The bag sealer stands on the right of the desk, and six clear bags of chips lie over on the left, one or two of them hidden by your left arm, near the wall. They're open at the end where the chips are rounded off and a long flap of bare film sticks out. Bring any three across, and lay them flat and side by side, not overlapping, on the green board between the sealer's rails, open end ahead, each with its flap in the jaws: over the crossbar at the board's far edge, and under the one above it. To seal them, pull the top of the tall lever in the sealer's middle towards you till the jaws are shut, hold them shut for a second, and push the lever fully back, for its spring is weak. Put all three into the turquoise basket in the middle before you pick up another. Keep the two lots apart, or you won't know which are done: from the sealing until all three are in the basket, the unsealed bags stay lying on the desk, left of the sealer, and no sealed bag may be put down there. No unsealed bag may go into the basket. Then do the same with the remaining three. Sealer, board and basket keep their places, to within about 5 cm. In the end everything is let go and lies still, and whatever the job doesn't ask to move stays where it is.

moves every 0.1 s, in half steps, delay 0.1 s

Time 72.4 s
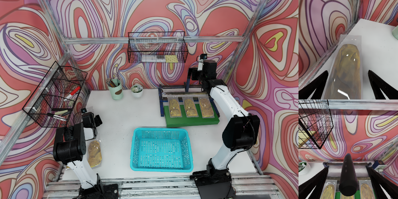C549 R570639429500536593600499500082 L391712385458556572587501550092

R500500498500500500460
R500502498500500500461
R500502498500500500471
R500502498500500500487
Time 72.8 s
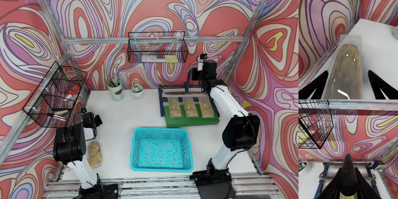C549 R570639429500536593600498501027 L391712385458556572587501550092

R502500498500500500487
R502500498500500500487
R501508484504500499490
R501516469510500500490
R501532449515500501490
R499546439514500499490
